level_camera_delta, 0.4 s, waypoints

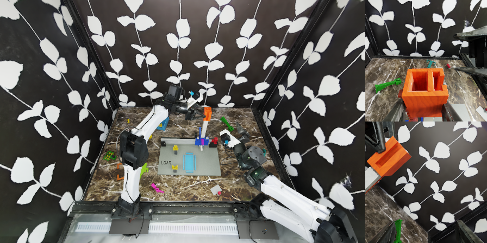R 240 578 433, -19 -10 98, 68 -74 5, 70. L 111 570 523, 96 26 -8, -6 -10 -99, 42. Camera 883, 1 77 63, 100 -1 0

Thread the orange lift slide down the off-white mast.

R500500500500500500499 L498489496503498500458
